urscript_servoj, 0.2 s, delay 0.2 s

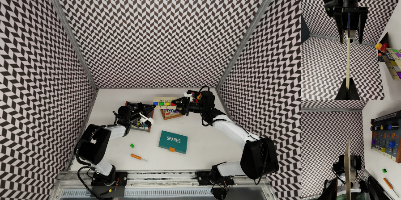R joints 14 80 55 6 -55 73, 341 -74 272, 33 92 -20, -6 -19 -98, 46. L joints -20 93 38 67 48 75, 338 47 257, 35 -93 14, -6 -17 -98, 4. Camera -123 71 879, 64 0 -77, -1 -100 0
servoj([0.2466, 1.4046, 0.9600, 0.1068, -0.9673, 1.2699]) # right
rq_move(128) # right
servoj([-0.3570, 1.6180, 0.6587, 1.1689, 0.8315, 1.3086]) # left
rq_move(244) # left

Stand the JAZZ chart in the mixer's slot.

servoj([0.2482, 1.4192, 0.9810, 0.1214, -0.9670, 1.2754]) # right
rq_move(129) # right
rq_move(255) # left
